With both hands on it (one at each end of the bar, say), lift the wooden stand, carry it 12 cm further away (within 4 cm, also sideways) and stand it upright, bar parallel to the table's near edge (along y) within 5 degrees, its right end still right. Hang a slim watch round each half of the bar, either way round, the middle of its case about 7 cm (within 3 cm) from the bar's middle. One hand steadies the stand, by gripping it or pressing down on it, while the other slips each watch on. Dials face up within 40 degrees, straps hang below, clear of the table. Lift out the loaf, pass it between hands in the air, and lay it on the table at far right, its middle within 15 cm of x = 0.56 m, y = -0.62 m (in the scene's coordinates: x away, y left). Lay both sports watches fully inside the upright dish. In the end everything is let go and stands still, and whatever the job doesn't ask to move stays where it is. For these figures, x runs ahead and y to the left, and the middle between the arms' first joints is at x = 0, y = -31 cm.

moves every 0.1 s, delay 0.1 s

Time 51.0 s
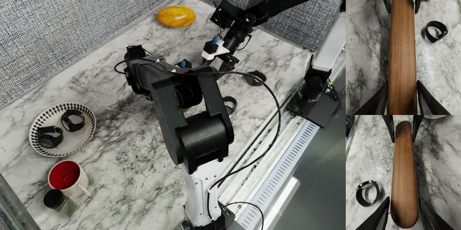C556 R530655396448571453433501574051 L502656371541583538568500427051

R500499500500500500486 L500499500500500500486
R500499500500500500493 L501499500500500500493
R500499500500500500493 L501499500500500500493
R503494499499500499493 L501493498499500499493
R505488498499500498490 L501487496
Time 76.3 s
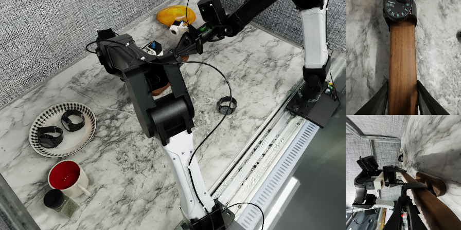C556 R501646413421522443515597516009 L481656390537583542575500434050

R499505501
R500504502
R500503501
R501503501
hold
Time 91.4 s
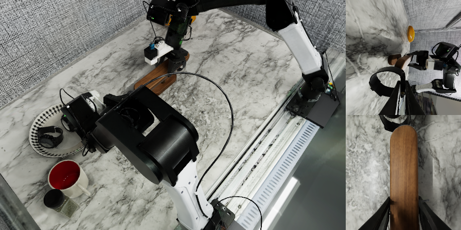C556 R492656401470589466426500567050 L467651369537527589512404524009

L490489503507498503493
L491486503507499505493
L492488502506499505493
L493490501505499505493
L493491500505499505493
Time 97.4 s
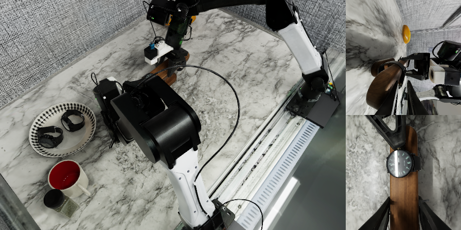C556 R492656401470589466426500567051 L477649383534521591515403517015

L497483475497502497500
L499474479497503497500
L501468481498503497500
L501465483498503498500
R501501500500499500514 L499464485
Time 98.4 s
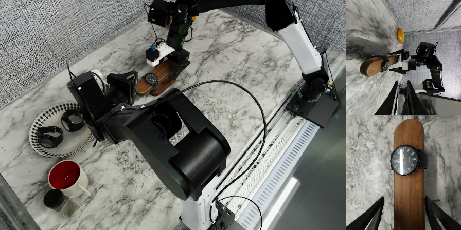C556 R495656400474590465426505567077 L473630373534522591515403517015

R510444510500498501500 L501491495
R517441519 L501490495
R518452523500500501500 L500490495
R515460525500502502500 L500490496
R510476515 L501491496
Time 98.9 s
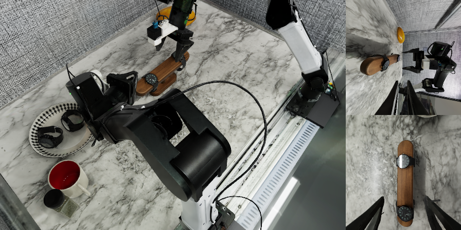C556 R496637407470589466426501567078 L472629373535522591515403518015

R506485505 L501494498
R503490499 L502498499
R500490499
R499490499500499503500
R498490500500499503500
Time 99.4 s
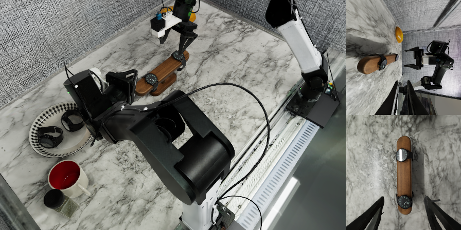C556 R499636409472590466426502567078 L473628372536521591515403516015

R498491500500499503500
R498492499
R499495499
R500498499
R500498500
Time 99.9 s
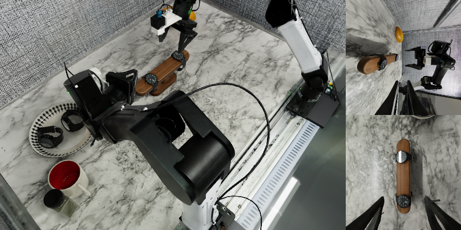C556 R498634409470589466425500567078 L473628372536521591515403516015

hold
hold
hold
hold
hold
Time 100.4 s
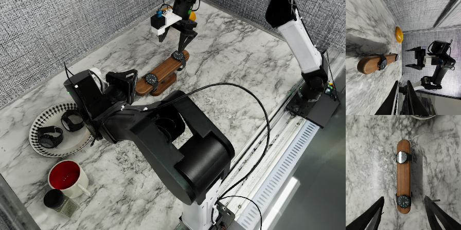C556 R498634409470589466425500567078 L473628372536521591515403516015

hold
hold
hold
hold
hold
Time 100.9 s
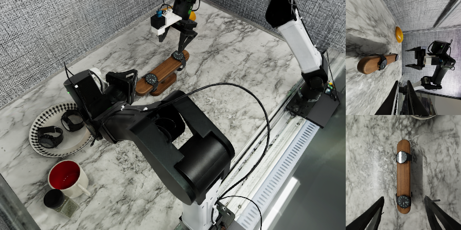C556 R498634409470589466425500567078 L473628372536521591515403516015

hold
hold
hold
hold
hold
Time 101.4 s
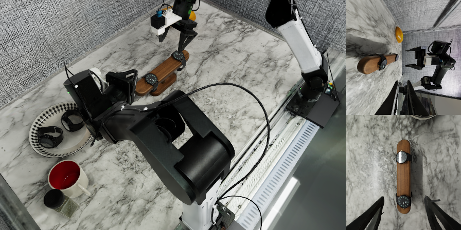C556 R498634409470589466425500567078 L473628372536521591515403516015

done
